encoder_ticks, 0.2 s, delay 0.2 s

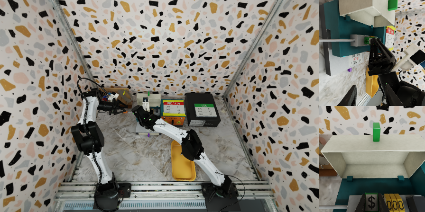R joints 53 145 133 -26 47 32, 482 130 164, 91 -2 -42, -3 -100 -2, 18. L joints 14 119 113 -82 60 3, 426 265 230, 23 -84 -50, 5 -50 86, 41. Camera -100 59 905, 63 -2 -78, -1 -100 2
2647,3699,3561,1750,2585,2407,18,2210,3401,3330,1112,2729,2086,41

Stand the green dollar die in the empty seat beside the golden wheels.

2645,3686,3537,1766,2585,2405,11,2210,3401,3330,1112,2729,2086,42
